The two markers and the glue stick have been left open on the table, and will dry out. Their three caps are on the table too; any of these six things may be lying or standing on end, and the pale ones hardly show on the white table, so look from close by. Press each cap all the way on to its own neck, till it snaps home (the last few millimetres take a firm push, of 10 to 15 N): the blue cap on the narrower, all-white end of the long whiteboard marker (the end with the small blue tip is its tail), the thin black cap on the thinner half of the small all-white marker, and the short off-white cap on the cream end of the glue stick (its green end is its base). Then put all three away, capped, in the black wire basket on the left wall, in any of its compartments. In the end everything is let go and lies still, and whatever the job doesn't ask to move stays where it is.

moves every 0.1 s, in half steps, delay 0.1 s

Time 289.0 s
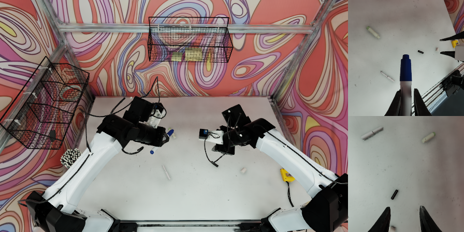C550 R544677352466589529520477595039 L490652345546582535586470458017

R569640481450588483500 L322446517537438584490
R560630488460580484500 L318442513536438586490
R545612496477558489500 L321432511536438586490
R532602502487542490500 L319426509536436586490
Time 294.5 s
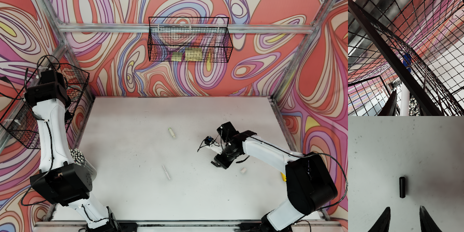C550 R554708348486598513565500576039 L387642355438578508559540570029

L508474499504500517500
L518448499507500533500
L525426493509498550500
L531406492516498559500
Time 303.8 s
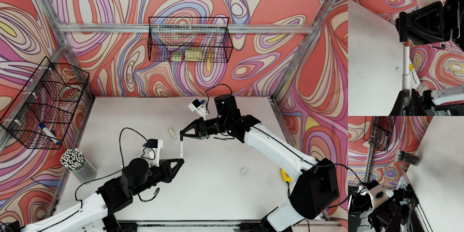C550 R506649349406534495529587541011 L509659326581524553550425458010

R499500504 L500504500
R499500504 L500506500
L500504500
L500504500
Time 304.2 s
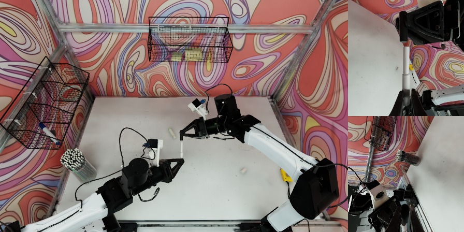C550 R506648349406534495529586541011 L509659326581524553550424457010

R499502504 L500504500
R500504502 L500504500
R500506502 L500504500
R500506502 L500504498
R500506502 L500504498
R500506502 L500504500
R500506502 L498504502
R500506502
R500506502
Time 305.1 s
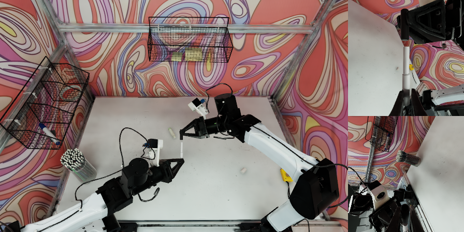C550 R506648350406533495528586542011 L509659326581524553550425458010

R500506502
R500504502
hold
hold
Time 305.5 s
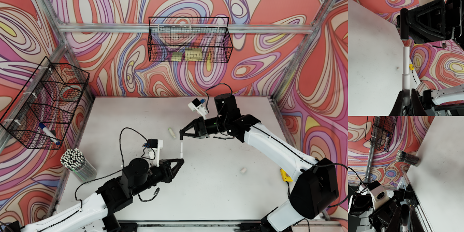C550 R506648350406533495529586542011 L509659326581524553550425458010

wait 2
R536504485529496496490 L493504495481510520491
R571506470556490492490 L483506492460520539491
R602508452576484489490 L476504486439528546491
R620504440589482486490 L471524474426534550491
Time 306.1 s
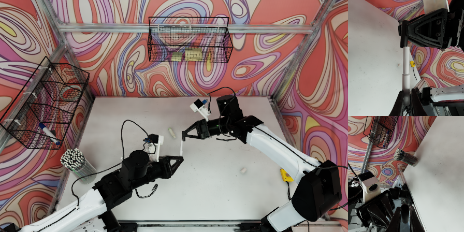C550 R511649349406535498529579554011 L508655327581535548554425463010

R617510430591474483490 L465550459413536544491
R615518427592470481490 L464568440400538538491
R604530436590468478490 L463576432396532524491
R592540436586464478490 L466568429396528510491
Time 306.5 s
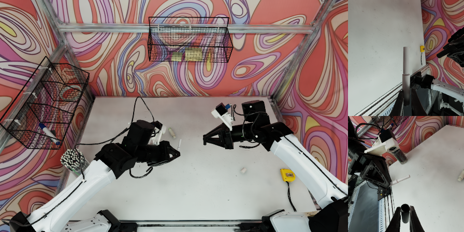C550 R530648343409540509527543586011 L504657330574564520567427486010

R547562452582460475490 L473562436405520499491
R508578471579456473490 L483554449416514492491
R464602499577456470490 L496538471443510490491
R436614525581460469490 L508528489463508489491
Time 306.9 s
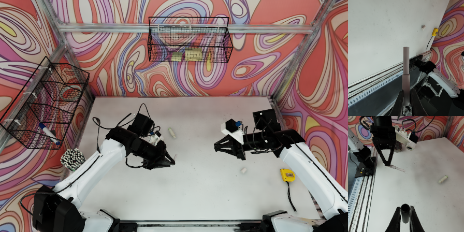C550 R538657339412547511514502599011 L500667326572567486569429516010

R421622547583464471490 L512518502479508489491
R418622563586470476490 L513516508489506492491
R417614573590474480490 L509508505495504493491
R417606575593474485490 L506500501497504494491
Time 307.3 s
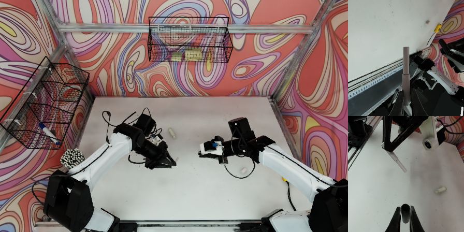C550 R525678343417555510489467594011 L501671328574564478568430522010

R423582562585478488490 L503496496497504494491
R433558547574484492490 L501498494495504495491
R451516521555490498490 L501500492495502495491
R465490501538496501490 L499502492494502497491
